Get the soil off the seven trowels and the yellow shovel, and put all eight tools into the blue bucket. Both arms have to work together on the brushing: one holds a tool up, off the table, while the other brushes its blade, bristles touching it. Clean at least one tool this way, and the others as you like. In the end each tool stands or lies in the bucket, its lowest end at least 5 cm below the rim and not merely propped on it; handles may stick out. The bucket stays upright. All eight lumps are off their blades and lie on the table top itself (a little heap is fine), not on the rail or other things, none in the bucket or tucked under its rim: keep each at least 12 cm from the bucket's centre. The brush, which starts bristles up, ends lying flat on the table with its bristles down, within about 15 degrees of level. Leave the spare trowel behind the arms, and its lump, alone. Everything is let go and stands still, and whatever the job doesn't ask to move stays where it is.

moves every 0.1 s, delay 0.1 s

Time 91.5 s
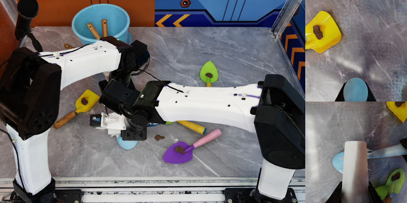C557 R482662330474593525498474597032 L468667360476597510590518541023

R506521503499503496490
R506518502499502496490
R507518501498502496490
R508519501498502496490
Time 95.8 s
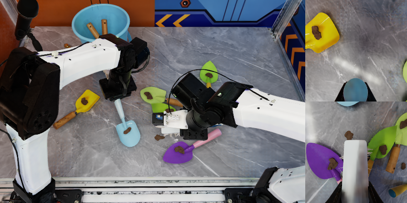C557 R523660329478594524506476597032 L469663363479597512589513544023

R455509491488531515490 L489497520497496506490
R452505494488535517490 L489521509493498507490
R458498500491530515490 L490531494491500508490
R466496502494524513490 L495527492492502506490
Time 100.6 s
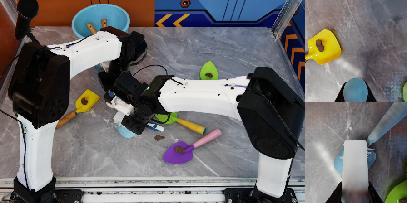C557 R485669338469593521548496588032 L465667369473596508586521547023

R532516480496499496490
R533510479496499496490
R537509476495498494490
R539508475494498493490
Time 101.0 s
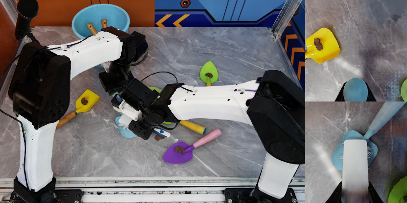C557 R491671334467592522548497588032 L466667369474596508586520547023

R538504478496499494490
R538501479497499494490
R538499480497499494490
R538494480498499495490
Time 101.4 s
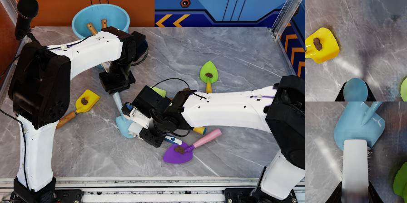C557 R499672328470593519547498588032 L466667369474596508586519547023

R538489481499499497490
R542479480
R546473478
R546472478
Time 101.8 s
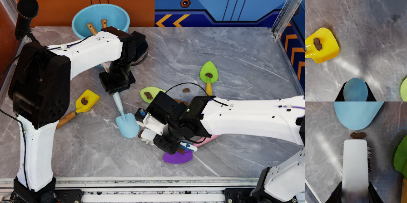C557 R511668322471594518548497588032 L466667369474596508586519547023

R544475478
R533487483498498496490
R522496488498498496490
R514502492498498496490
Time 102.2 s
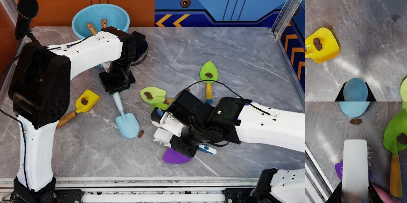C557 R519661318470593519547497588032 L466667369474596508586519547023

R511502495498499497490
R509500496
R508500497
R507499497
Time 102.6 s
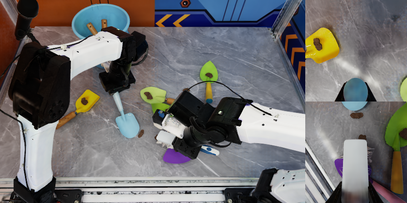C557 R520662317472594518547497588032 L466667369474596508586519547023

R504499498
R502498499
hold
hold
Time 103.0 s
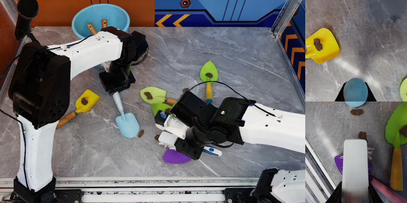C557 R522662317472594517546497589032 L466667369474596508586519547023

hold
hold
R510494499501503500490 L498490502500499500490
R520489498501506501490 L496479506
R541478496501513501490 L490455510507496499490
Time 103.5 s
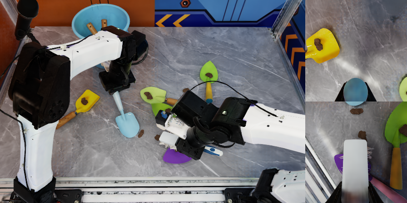C557 R524660317471594518548497588032 L466664370474596509586518548023

R557471494501520501490 L481438510513493498490
R568468491501526500490 L473426506521491498490
R574470487499530498490 L471417505527490496490
R575473486497534497490 L471417506531488495490
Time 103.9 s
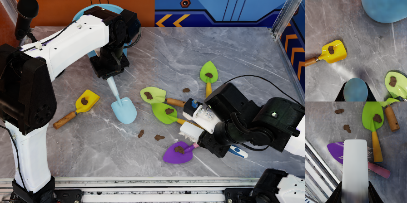C557 R541648316469590530566498575032 L461642373478594527584504555023

R573472487497538497490 L471424508531487495490
R565469489499540497490 L471432516529486495490
R560471489499540498490 L473436524528486495490
R554475490498539498490 L476437541525487494490
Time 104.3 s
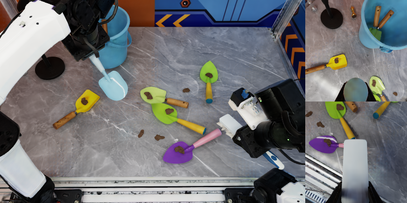C557 R562638313483590540591499542032 L451616374478583551576482562023

R550476491499539498490 L478435553525489494490
R537480492500531498490 L480441564522493495490
R528484494500524498490 L482459570516498499490
R517490497500515498490 L485472577515503504490
